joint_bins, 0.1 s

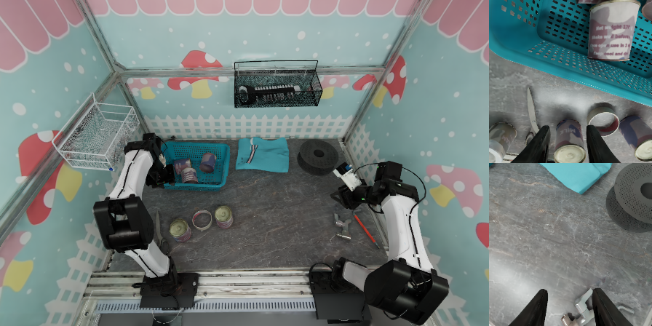R joints -22 66 61 -61 -32 -51, 266 -317 208, 51 36 -78, 57 -82 0, 41. L joints 8 98 88 -74 3 -8, 332 345 167, 10 -3 -99, 28 -96 5, 37. Camera -118 42 881, 62 -1 -79, -1 -100 1

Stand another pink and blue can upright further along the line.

128 128 128 128 128 128 113 127 141 142 126 130 127 104
